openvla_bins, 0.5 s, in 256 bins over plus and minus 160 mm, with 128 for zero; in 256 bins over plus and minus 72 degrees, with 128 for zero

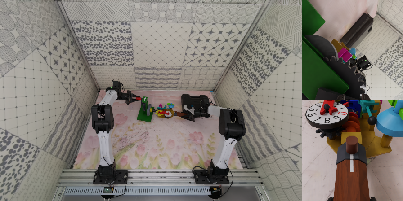R 251 116 968, -88 15 45, 20 -76 62, 32. L -100 -16 952, 90 11 42, 19 -97 -14, 21. Camera 888, 2 -64 -77

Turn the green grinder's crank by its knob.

127 129 128 128 128 128 0 131 133 125 130 132 127 0
